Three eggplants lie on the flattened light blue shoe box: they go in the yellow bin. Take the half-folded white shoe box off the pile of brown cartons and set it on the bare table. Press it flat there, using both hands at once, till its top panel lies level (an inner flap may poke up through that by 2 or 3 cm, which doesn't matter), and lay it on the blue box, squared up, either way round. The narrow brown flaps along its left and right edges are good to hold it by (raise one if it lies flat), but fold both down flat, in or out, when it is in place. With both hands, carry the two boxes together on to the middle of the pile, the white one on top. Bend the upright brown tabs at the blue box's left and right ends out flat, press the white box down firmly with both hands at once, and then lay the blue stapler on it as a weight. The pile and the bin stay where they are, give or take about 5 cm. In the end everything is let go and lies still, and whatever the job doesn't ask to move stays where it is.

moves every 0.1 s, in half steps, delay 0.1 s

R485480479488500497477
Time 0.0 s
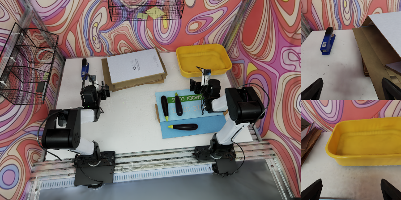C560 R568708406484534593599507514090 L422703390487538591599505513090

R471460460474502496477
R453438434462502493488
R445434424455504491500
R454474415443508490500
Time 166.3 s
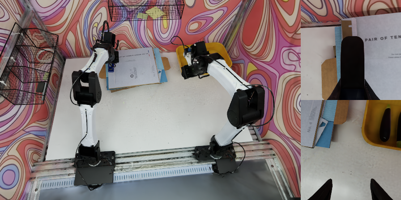C560 R548688400484588545595501532059 L438701436487584552599510510025

L565456515515504487500
L571458521519504487500
L578462530521504485500
L590468534521504485500
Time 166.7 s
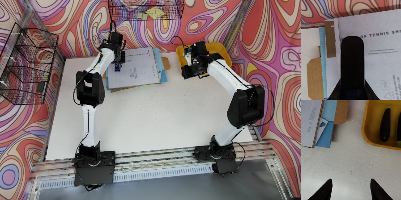C560 R548688400484588545595501532059 L449700435491584553600507505025

L570470537521502487500
L566500537517500487500
L554536532511498491500
L550554532507496490500
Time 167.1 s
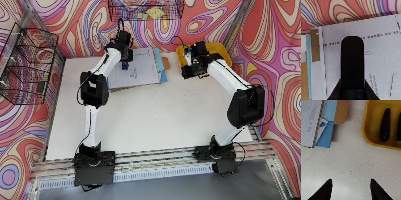C560 R548688400484588545595501532059 L461697437496581558600504501025

L542552531505496492500
L530540530507494492500
L526524532511494493500
L524512532515494493500
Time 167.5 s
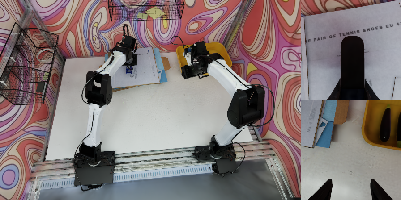C560 R548688400484588545595501532059 L464707437497584554600504501025

L518504531515494493500
L512508529513494493500
L506518525510494495500
L504524522508494495500
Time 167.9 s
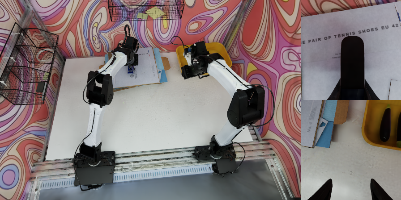C560 R548688400484588545595501532059 L466707438498583556600502501025

L505532520506494496500
L503536516506494496500
L503532516506494496500
L503526516506494496500
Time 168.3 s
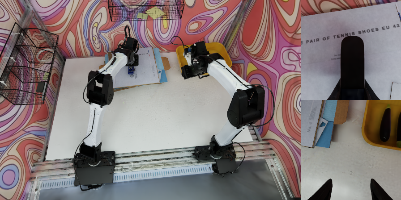C560 R548688400484588545595501532059 L466710438498583556600502501025

L503514520508494497500
L503512520508494497500
L503514518506496496500
L503514518506496496500
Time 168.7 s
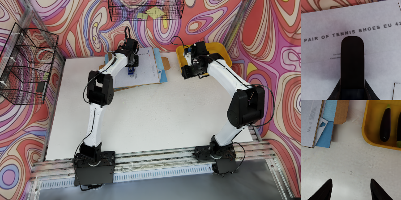C560 R548688400484588545595501532059 L466710439498582557600502501025

L503512516506496496500
L501510510
L500508506
L500508502
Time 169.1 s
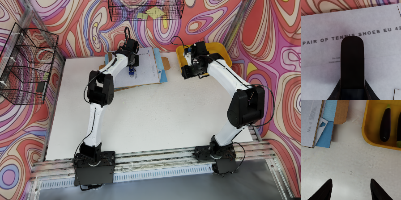C560 R548688400484588545595501532059 L467710441498581559600501503025

L500508500
L500508500
L500508498
L500508498
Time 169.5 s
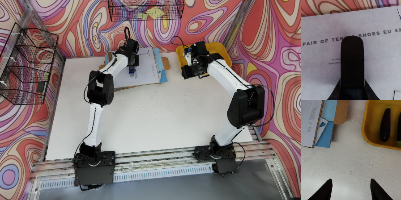C560 R548688400484588545595501532059 L467710441498580559600500503025

L500508498498500502540
L500506498498500500540
L498508494496500502526
L497506490494500502500
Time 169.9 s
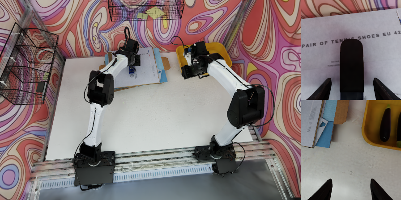C560 R548688400484588545595501532059 L467711442498579561600500503065

L499506490494500502500
L499504490
L499504492
L498502494
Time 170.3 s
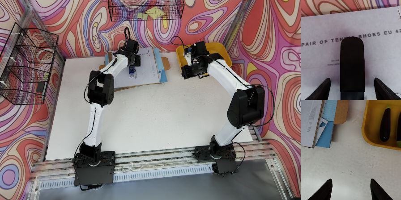C560 R548688400484588545595501532059 L467711441498581559600500503066

L495478480494500502500
L493454463492500503500
L493410455500502500500
L495362456510502497500
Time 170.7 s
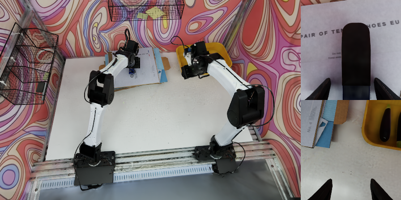C560 R548688400484588545595501532059 L466714437496585553600503503066

L498362470516502495500
L489364455519500493500
L475392432512500497500
L464422413
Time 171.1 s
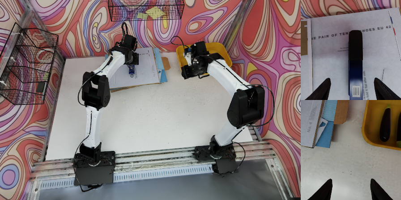C560 R548688400484588545595501532059 L464698429497583556600501503066

L463426421506500498500
L467428431508500499500
L479440454510502499500
L479450460508502499500
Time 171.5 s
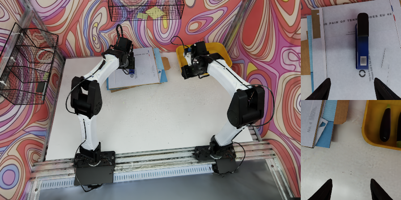C560 R548688400484588545595501532059 L460691417497583556600501503066

L478456466508500499500
L478458466508502499500
L478454472510502497500
L480452476510502497500
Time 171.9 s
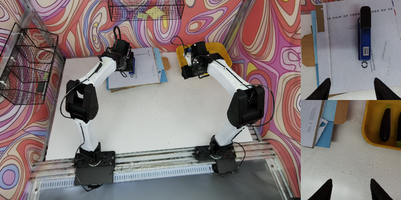C560 R548688400484588545595501532059 L458690412497583555600502503066

L483454483510502497500
L487458483510502497500
L487462481508502499500
L487462481508502499500
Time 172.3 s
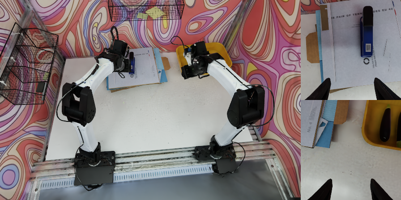C560 R548688400484588545595501532059 L456688410497583556600502503066

L487460485508502497500
L489464487508502499500
L489468489508502499500
L491472491506502498500
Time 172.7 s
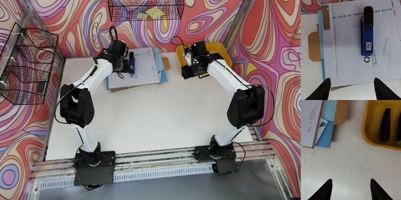C560 R548688400484588545595501532059 L456687409497582556600501504066

L492472493506502498500
L492470493508502499500
L492470493508502499500
L494474496506502498500
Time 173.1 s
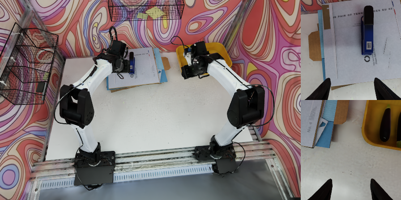C560 R548688400484588545595501532059 L455686408497582557600501503066

L496480500506502498500
L500494502
hold
L504502502
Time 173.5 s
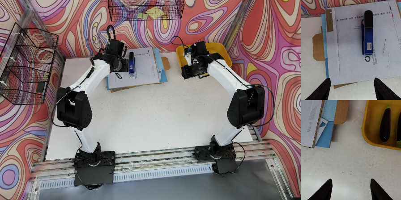C560 R548688400484588545595501532059 L454683407497581559600501503066

L504500502
hold
hold
hold
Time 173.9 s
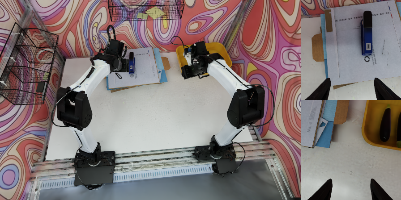C560 R548688400484588545595501532059 L455683408498581559600501502066

hold
hold
hold
hold
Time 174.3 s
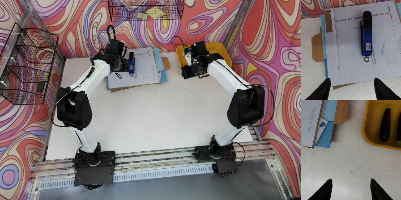C560 R548688400484588545595501532059 L455683408498581559600501502066

hold
hold
hold
hold
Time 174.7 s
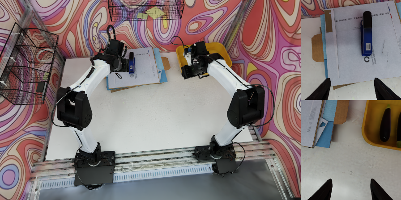C560 R548688400484588545595501532059 L455683408498581559600501502066

hold
hold
hold
hold
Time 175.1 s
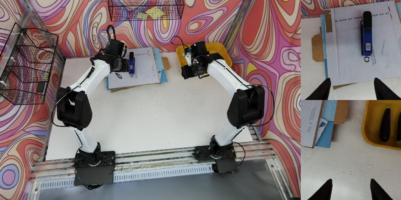C560 R548688400484588545595501532059 L455683408498581559600501502066

done
